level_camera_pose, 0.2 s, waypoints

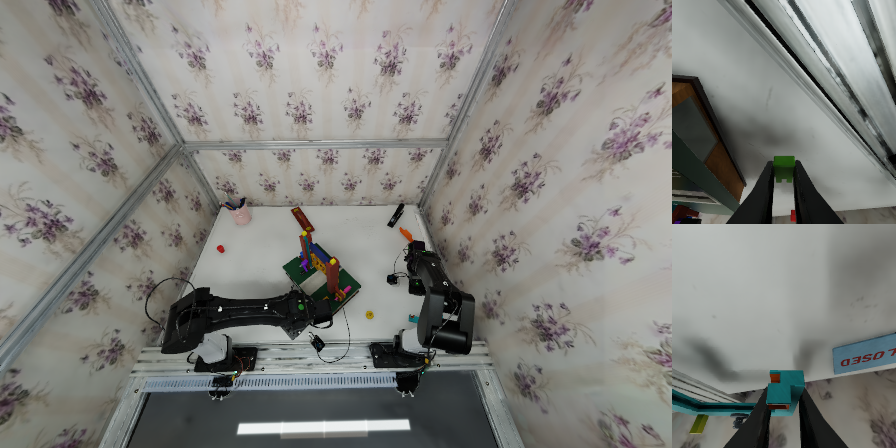R 335 823 351, 34 94 -3, 25 -6 97, 21. L -136 825 231, -14 97 20, -69 5 -72, 16. Camera 883, 0 76 65, 100 0 0
R584706338534594497525494597021 L466706308486597520431505428016

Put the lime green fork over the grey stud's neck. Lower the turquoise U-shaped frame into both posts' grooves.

R578696345535593514534473590000 L462698307503598517442516420000
